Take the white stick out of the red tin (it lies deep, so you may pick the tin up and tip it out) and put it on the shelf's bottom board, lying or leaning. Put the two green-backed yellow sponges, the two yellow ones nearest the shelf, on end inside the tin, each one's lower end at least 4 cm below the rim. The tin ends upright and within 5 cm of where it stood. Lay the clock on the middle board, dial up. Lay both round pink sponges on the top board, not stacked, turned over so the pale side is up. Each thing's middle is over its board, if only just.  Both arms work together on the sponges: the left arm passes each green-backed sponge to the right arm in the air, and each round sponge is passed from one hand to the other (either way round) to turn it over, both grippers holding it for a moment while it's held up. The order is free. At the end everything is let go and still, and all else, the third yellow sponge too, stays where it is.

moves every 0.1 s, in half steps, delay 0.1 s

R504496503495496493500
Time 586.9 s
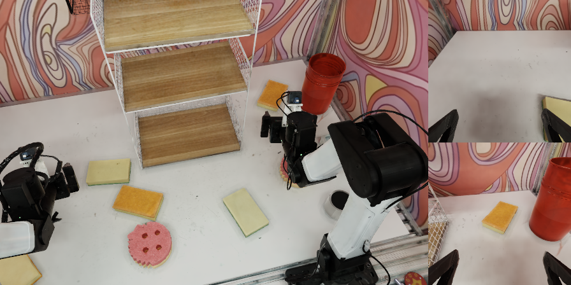C553 R548671402500530595600500500095 L392675358470542586595505530095

R507494504492494488500
R511484508486488479490
R515468515485484472490
R518458520485480466488
R517466516480476461493
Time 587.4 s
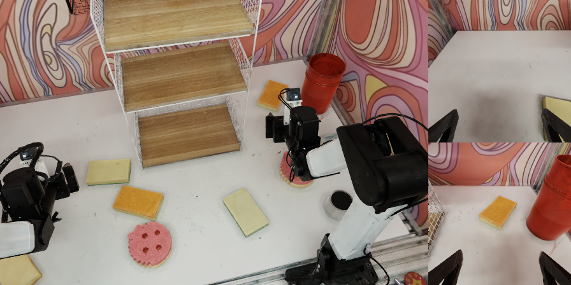C553 R550671403499537593599490505084 L392675358470542586595505530095

R516478510473474455488
R517484508469472455492
R517482506469472455489
R520480504469472455492
R520480502469472455488
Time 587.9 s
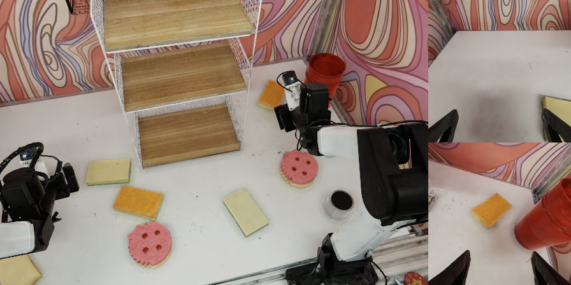C553 R555666407498551586592468521066 L392675358470542586595505530095

R520478500469472455492
R523478499469472455491
R525482499467472454494
R527488498465474454494
R529496498462476455500
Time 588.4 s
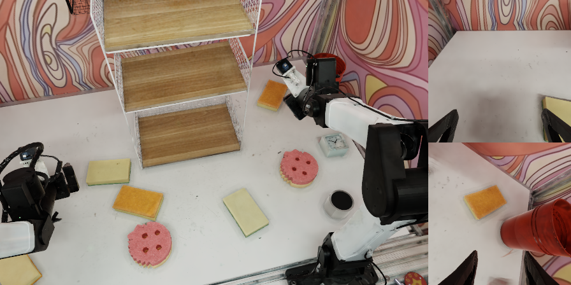C553 R558659410501564577576450541050 L392675358470542586595505530095

R532500494461478453500
R534496493461478453500
R536492493461480453500
R539490492463480453500
R540490492461480453500
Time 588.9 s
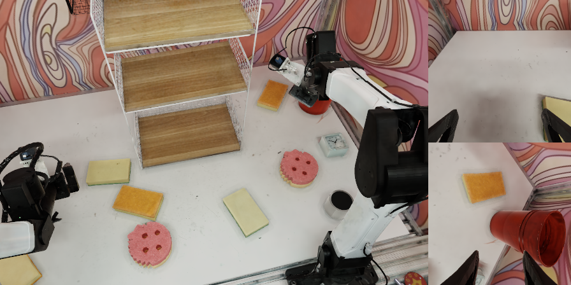C553 R561656412507575566556442559048 L392675358470542586595505530095

R543492489461480451500
R543490491461480451500
R543490489461480451500
R541488490459480451500
R541488490459480451500
